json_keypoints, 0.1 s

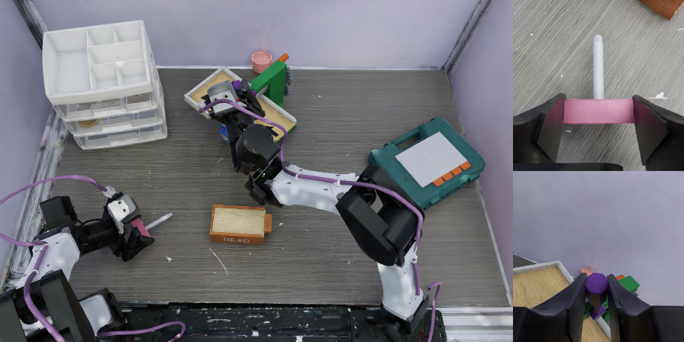R 447 34 285, 96 17 24, 6 -91 42, 20. L 216 257 58, 51 -73 -46, -82 -57 -1, 64. Camera -153 4 980, 49 -1 -87, -1 -100 0
{"right": {"points": [332.7, 12.8, 256.1, 446.1, 51.7, 276.3, 448.6, 15.9, 292.9]}, "left": {"points": [154.5, 344.6, 113.0, 181.1, 233.7, 57.0, 249.9, 281.1, 58.2]}}

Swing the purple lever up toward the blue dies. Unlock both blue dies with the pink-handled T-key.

{"right": {"points": [329.7, 16.7, 255.8, 442.6, 63.0, 271.6, 446.0, 14.3, 296.0]}, "left": {"points": [163.3, 326.3, 131.1, 201.5, 223.6, 70.5, 258.9, 265.3, 78.0]}}
